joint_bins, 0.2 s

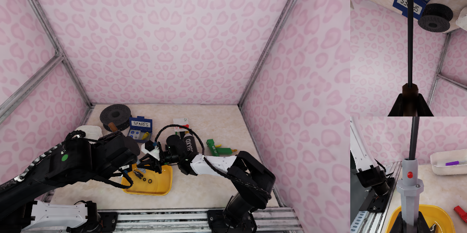R joints 49 93 46 31 -47 -2, 185 99 190, -13 97 -20, 98 9 -18, 17. L joints -68 69 88 -80 -61 104, 217 162 368, 89 11 -43, -25 93 -28, 18. Camera -105 -28 828, 66 -4 -75, -2 -100 3

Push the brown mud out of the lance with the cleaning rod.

127 128 129 119 123 129 0 124 128 121 129 125 119 0
